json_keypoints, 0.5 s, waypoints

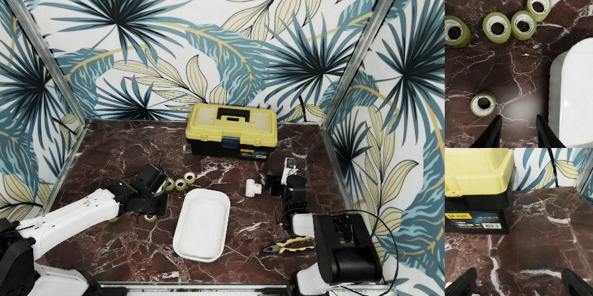R 391 -300 98, 92 -4 -39, -6 -100 -4, 90. L 263 123 97, 34 -18 -92, -16 -98 13, 40. Camera -115 -58 883, 62 -2 -78, 0 -100 3
{"right": {"points": [280.3, -295.5, 144.2, 394.0, -244.9, 100.1, 387.7, -354.6, 95.2]}, "left": {"points": [222.0, 144.7, 207.5, 258.2, 93.3, 100.9, 267.9, 152.3, 92.8]}}

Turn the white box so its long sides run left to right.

{"left": {"points": [191.7, 79.8, 206.6, 218.7, 34.7, 94.6, 227.6, 93.7, 89.0]}}
